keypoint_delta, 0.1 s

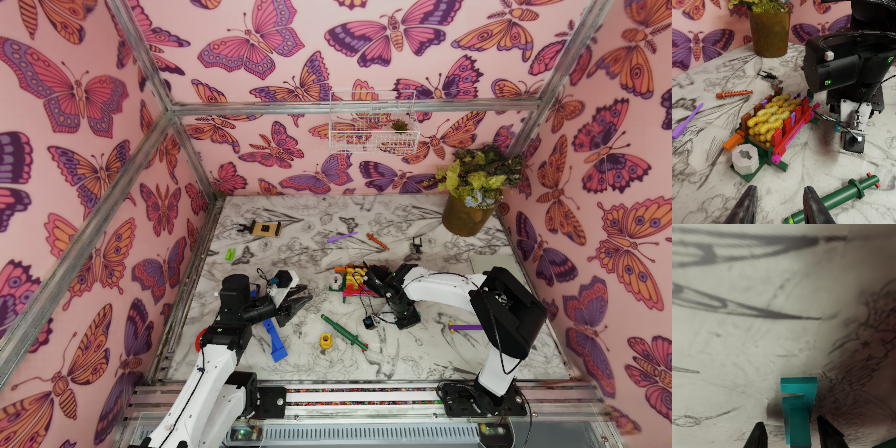R 195 863 335, 26 96 6, -28 2 96, 29. L -92 705 340, 83 28 47, 50 -2 -87, 32. Camera 885, -1 78 63, 100 2 0

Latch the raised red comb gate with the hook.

R500501502498501499495500507 L500500500498500504502500496
